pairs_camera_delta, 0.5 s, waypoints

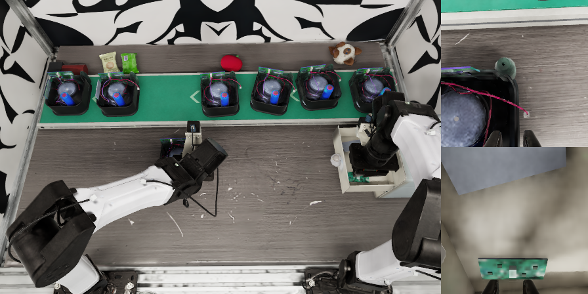R 356 65 830, 2 50 87, 100 5 -5, 17. L -66 34 885, 1 -21 98, 100 2 0, 16. Camera 881, -2 -41 -91

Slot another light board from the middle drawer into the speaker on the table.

R: position x=+1 y=+1 z=+4 rotation rx=+0.3 ry=-0.1 rz=-0.3 grip=+1 | L: position x=+2 y=-14 z=-38 rotation rx=-1.3 ry=+0.8 rz=+0.2 grip=+1
